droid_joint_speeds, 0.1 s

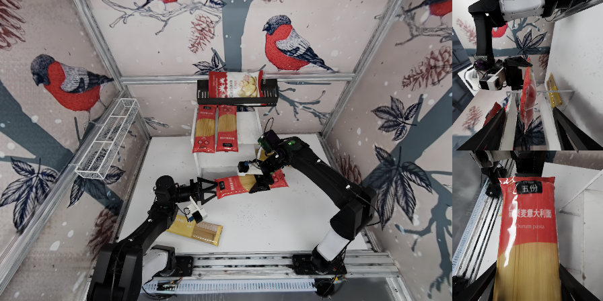R joints 33 99 98 -73 -33 -63, 255 -29 241, -13 59 -80, 98 19 -1, 76. L joints -8 64 22 41 73 92, 225 108 246, 16 -99 -2, 1 2 -100, 71. Camera -118 58 900, 64 0 -77, -1 -100 -1

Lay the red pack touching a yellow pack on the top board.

[0.00, 0.00, 0.00, 0.00, 0.00, 0.00, 0.62, -0.42, 0.21, 0.18, -0.05, -0.40, 0.05, 0.24]
